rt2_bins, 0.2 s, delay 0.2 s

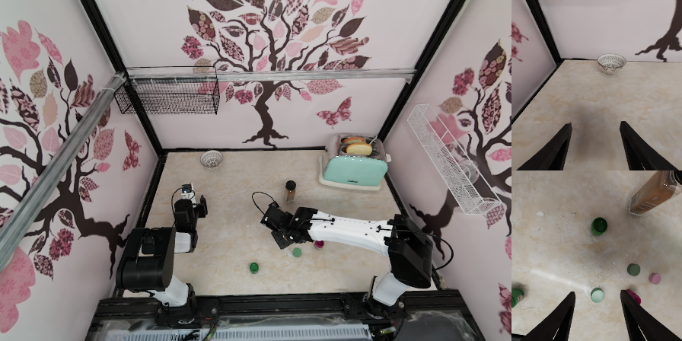R 227 -41 99, 39 -2 -92, 44 -87 21, 62. L 387 325 98, 92 9 -37, 9 -100 -2, 62. Camera -125 74 890, 64 -1 -77, -2 -100 -1

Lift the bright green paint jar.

0 116 147 128 127 144 140 80 128 128 128 128 128 128 81
